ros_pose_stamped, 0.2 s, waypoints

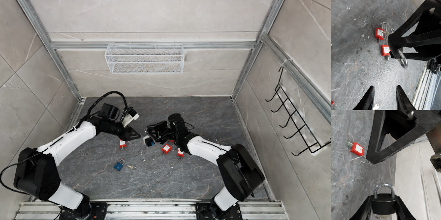R 336 12 185, 42 82 -39, 51 14 85, 32. L 308 82 179, 12 -72 -68, -70 -55 46, 34. Camera -120 -65 880, 65 0 -76, 0 -100 0
right_pose: {position: {x: 0.3363, y: 0.0123, z: 0.1852}, orientation: {x: 0.353, y: 0.755, z: 0.552, w: 0.021}}
right_gripper: {position: 0.0321}
left_pose: {position: {x: 0.3085, y: 0.0818, z: 0.1794}, orientation: {x: 0.857, y: -0.325, z: 0.202, w: 0.346}}
left_gripper: {position: 0.0339}

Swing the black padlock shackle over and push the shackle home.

right_pose: {position: {x: 0.3281, y: 0.0116, z: 0.1808}, orientation: {x: 0.400, y: 0.731, z: 0.541, w: -0.113}}
right_gripper: {position: 0.0000}
left_pose: {position: {x: 0.3136, y: 0.0799, z: 0.1925}, orientation: {x: 0.783, y: -0.388, z: 0.292, w: 0.390}}
left_gripper: {position: 0.0345}
